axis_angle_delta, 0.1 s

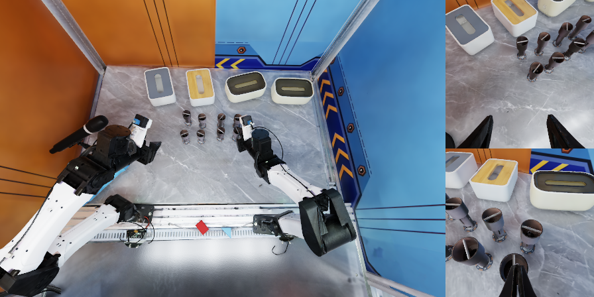R 368 -120 112, 77 40 -50, 47 -88 1, 4. L 242 206 215, 66 -24 -71, -34 -94 1, 60. Camera 15 -35 849, 34 -2 -94, 9 -99 5

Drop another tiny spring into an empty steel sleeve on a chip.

right position: 0.8 0.2 1.4; rotation: 0.57 -0.81 -0.12 3.8; gripper: 0.0
left position: 0.0 0.0 0.0; gripper: 6.0
